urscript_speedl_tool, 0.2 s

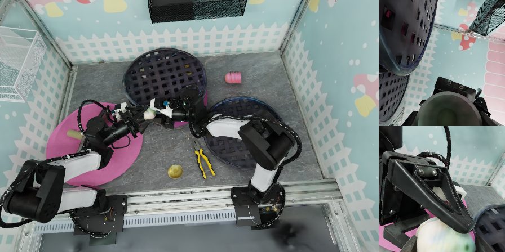R -161 708 421, -98 16 12, 9 -21 97, 57. L -174 709 420, 81 2 59, -10 -98 17, 58. Camera 899, -2 89 46, 100 2 0

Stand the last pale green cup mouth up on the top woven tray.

speedl(in_tool([0.006, 0.003, -0.003, 0.00, 0.00, 0.00]), a=5) # right
rq_move(131) # right
speedl(in_tool([-0.002, 0.000, 0.001, 0.00, 0.00, 0.00]), a=5) # left
rq_move(120) # left
